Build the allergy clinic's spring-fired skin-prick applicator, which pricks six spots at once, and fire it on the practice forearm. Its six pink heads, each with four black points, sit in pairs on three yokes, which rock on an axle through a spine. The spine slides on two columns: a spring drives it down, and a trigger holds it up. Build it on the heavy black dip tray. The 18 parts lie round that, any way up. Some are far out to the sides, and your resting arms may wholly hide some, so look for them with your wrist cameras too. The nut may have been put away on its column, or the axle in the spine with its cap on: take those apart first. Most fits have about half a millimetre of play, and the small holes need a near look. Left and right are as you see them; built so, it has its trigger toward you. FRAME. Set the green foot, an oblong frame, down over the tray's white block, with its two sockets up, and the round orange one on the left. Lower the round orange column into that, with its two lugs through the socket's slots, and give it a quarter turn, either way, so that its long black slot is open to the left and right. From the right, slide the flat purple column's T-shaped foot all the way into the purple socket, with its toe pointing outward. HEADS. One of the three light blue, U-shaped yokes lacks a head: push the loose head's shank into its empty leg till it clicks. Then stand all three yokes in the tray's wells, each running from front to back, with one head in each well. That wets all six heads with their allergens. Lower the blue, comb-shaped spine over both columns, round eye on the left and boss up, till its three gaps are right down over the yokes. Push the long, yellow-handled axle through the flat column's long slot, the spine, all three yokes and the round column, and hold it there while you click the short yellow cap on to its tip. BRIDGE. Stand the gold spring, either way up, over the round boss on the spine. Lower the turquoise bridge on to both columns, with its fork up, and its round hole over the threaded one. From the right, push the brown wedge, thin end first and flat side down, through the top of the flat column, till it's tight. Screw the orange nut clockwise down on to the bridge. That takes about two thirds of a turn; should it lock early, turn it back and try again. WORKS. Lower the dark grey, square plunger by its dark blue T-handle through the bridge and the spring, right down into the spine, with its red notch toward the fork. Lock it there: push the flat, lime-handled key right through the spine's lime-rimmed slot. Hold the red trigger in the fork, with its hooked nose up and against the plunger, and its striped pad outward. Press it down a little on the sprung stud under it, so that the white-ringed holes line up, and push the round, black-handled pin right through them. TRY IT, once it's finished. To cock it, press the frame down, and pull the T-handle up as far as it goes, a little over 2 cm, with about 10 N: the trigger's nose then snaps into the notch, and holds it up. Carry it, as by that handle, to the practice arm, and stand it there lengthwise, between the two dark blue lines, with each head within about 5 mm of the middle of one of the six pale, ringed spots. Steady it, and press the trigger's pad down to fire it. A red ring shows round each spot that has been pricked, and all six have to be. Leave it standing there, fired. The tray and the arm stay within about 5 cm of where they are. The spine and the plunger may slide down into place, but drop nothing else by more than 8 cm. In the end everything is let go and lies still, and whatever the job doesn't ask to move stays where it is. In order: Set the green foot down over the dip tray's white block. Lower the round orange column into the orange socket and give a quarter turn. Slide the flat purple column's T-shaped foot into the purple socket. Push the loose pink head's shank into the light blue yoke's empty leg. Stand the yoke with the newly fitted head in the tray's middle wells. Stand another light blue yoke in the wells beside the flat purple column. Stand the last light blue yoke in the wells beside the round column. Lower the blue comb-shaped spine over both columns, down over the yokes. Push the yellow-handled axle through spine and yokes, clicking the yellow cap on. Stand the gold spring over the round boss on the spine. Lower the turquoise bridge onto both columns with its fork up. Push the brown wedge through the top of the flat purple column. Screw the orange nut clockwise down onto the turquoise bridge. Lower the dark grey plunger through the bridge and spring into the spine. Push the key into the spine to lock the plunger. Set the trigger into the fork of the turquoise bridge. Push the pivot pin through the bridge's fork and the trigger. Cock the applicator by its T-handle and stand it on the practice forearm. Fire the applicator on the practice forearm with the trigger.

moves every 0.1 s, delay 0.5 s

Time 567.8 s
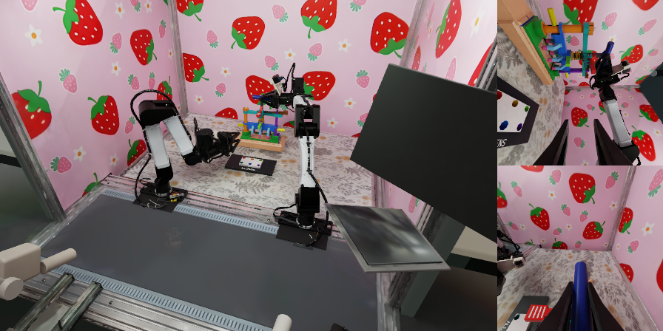C535 R515649605404508526526498597040 L489675555571496571499400496035

R498495504
R498490504
R498492505
R498506506496500500500
R498517507494500500500
